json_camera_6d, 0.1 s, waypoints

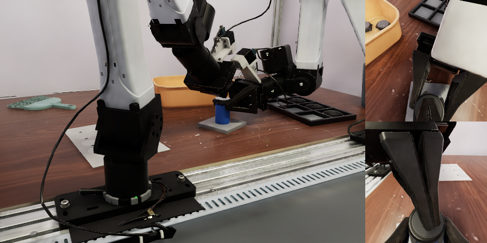R 98 -43 792, -86 31 -42, -50 -27 83, 39. L 94 -68 782, 46 41 79, 81 18 -57, 0. Camera 266, 0 -95 -32
{"right": {"position": [0.098, -0.043, 0.792], "rotation": [-0.142, -0.913, -0.383, -0.497, -0.269, 0.825], "gripper": 0.039}, "left": {"position": [0.094, -0.068, 0.782], "rotation": [0.373, -0.894, 0.248, 0.805, 0.179, -0.566], "gripper": 0.000}}

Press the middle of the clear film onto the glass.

{"right": {"position": [0.098, -0.043, 0.792], "rotation": [-0.143, -0.914, -0.380, -0.493, -0.267, 0.828], "gripper": 0.035}, "left": {"position": [0.100, -0.089, 0.788], "rotation": [0.340, -0.927, 0.157, 0.805, 0.201, -0.558], "gripper": 0.000}}
